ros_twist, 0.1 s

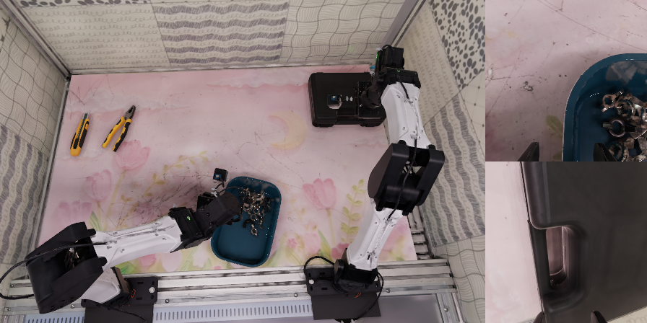R 485 -408 122, 33 -3 -94, 94 -6 33, 33. L 236 13 58, 61 -25 -75, -30 -95 8, 41. Camera -8 -29 924, 38 -2 -92, -5 -100 0

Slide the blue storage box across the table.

right_twist: {linear: {x: 0.000, y: 0.000, z: 0.000}, angular: {x: 0.00, y: 0.00, z: 0.00}}
right_gripper: {position: 0.032}
left_twist: {linear: {x: 0.001, y: -0.001, z: 0.006}, angular: {x: 0.00, y: 0.00, z: 0.00}}
left_gripper: {position: 0.036}
